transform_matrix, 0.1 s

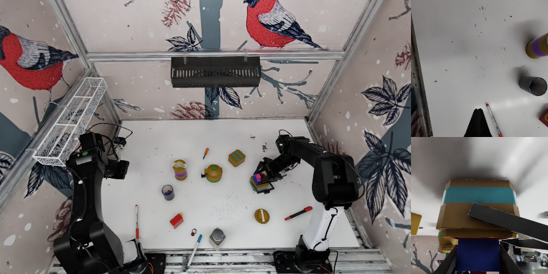R 317 -187 66, -16 64 -75, -97 -25 -1, 41. L 289 373 192, 41 -8 -91, -18 -98 0, 0. Camera -119 49 883, 64 0 -77, -1 -100 -1
right matrix: 0.191 -0.969 -0.156 0.317 -0.729 -0.246 0.639 -0.187 -0.657 -0.008 -0.754 0.066; gripper: 0.041
left matrix: 0.893 -0.179 0.413 0.289 -0.162 -0.984 -0.076 0.373 0.420 0.001 -0.907 0.192; gripper: 0.000

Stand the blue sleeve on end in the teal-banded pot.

right matrix: 0.194 -0.967 -0.167 0.315 -0.727 -0.256 0.637 -0.188 -0.659 -0.002 -0.752 0.062; gripper: 0.052
left matrix: 0.893 -0.179 0.412 0.289 -0.162 -0.984 -0.077 0.373 0.419 0.002 -0.908 0.192
